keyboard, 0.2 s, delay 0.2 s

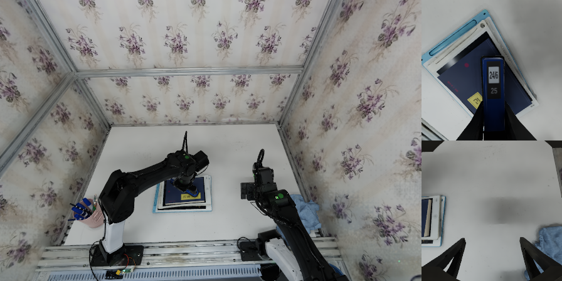R 195 763 354, -2 83 56, 100 0 3, 89. L -124 812 396, -18 97 15, 51 -4 86, 25. Camera 894, 0 77 63, 100 -1 0

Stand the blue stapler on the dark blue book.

R> x1 L> x6
